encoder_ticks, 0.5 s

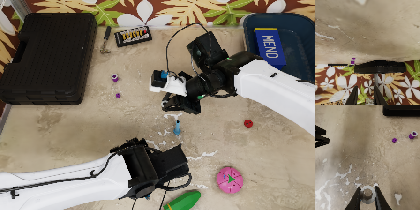R joints 33 112 86 -38 -36 -50, 333 28 122, -3 68 -73, 100 3 -1, 21. L joints -63 90 53 -56 -48 85, 222 144 98, 64 37 -68, -50 87 0, 24. Camera 18 24 703, 47 5 -88, 3 -100 -4
2420,3323,3028,1619,1643,1479,21,1330,3071,2652,1414,1505,3021,24

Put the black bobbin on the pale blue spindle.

2379,3258,2916,1611,1590,1371,16,1330,3071,2652,1414,1505,3021,24
